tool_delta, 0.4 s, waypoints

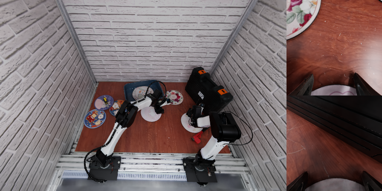R 459 868 500, 44 62 65, 82 1 -57, 90. L 169 872 545, 55 83 13, 20 2 -98, 69. Camera 886, 1 78 63, 100 -1 0

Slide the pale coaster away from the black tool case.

R493507506496499501501 L497503503499499500501
